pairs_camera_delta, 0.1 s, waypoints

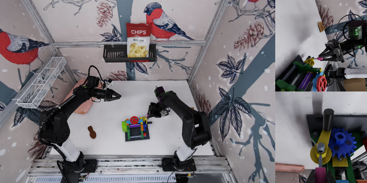R 79 168 841, -50 59 64, 10 77 -63, 13. L -128 37 802, 93 18 32, 36 -31 -88, 31. Camera 881, -1 -64 -77

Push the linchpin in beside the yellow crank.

R: position x=+0 y=+2 z=+1 rotation rx=-0.4 ry=+0.3 rz=-0.5 grip=-13 | L: position x=+0 y=+0 z=+1 rotation rx=+0.0 ry=+0.3 rz=+0.2 grip=-1
